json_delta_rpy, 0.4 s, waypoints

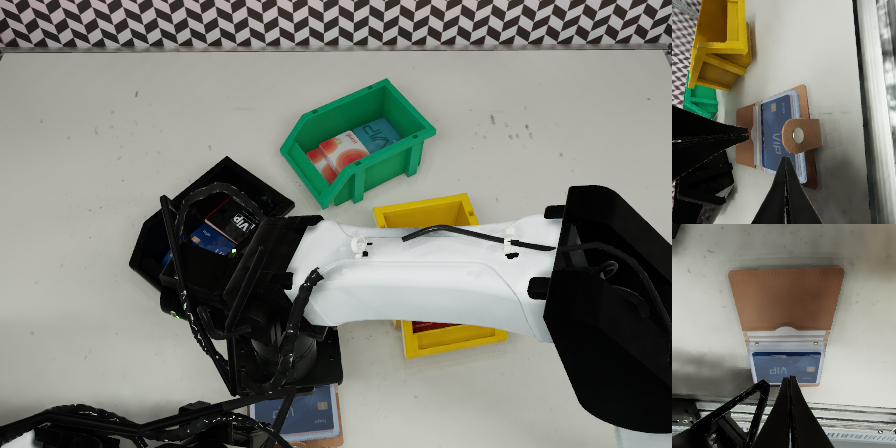R 141 46 54, 6 0 -100, 11 -99 0, 0. L 100 78 23, 56 -53 -64, -76 -1 -65, 0. Camera -122 -3 715, 58 0 -81, 0 -100 0

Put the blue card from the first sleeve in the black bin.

{"right": {"position": {"x": -21.2, "y": -0.7, "z": -30.9}, "rotation": {"roll": -0.2, "pitch": 0.1, "yaw": -0.1}}, "left": {"position": {"x": -0.5, "y": 2.0, "z": -2.0}, "rotation": {"roll": 1.3, "pitch": 0.2, "yaw": -0.1}}}
